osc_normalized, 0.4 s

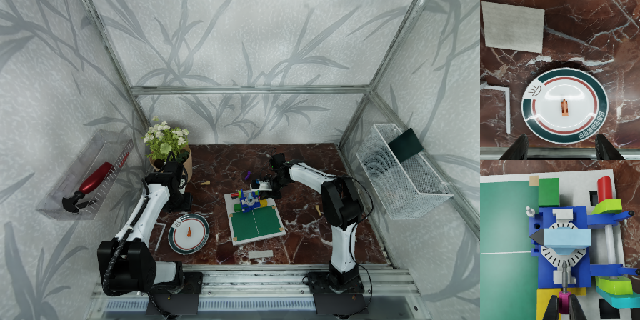R 344 -45 72, -10 55 -83, 99 16 -1, 10. L 245 297 153, 13 0 -99, 1 -100 1, 59. Camera -125 54 902, 64 0 -77, 0 -100 -1

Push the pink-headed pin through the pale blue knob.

[-0.006, 0.035, -0.001, 0.000, 0.000, 0.000, 1.00, 0.000, 0.000, 0.000, 0.000, 0.000, 0.000, -0.28]
